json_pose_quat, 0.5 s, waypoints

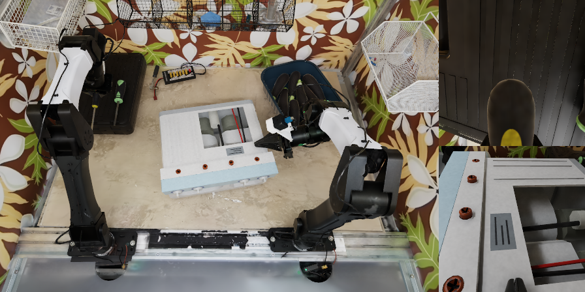R 245 -171 180, -2 93 -37, 100 3 3, 0. L 479 371 141, 15 34 -93, 7 -94 -33, 27. Camera -113 -36 834, 48 -2 -88, -2 -100 1
{"right": {"position": [0.245, -0.171, 0.180], "rotation": [0.395, -0.571, -0.598, -0.400], "gripper": 0.000}, "left": {"position": [0.479, 0.371, 0.141], "rotation": [0.169, -0.982, -0.022, -0.078], "gripper": 0.027}}

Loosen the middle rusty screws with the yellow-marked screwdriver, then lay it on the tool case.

{"right": {"position": [0.238, -0.175, 0.163], "rotation": [0.386, -0.584, -0.611, -0.369]}, "left": {"position": [0.477, 0.372, 0.097], "rotation": [0.175, -0.984, -0.015, -0.036], "gripper": 0.000}}
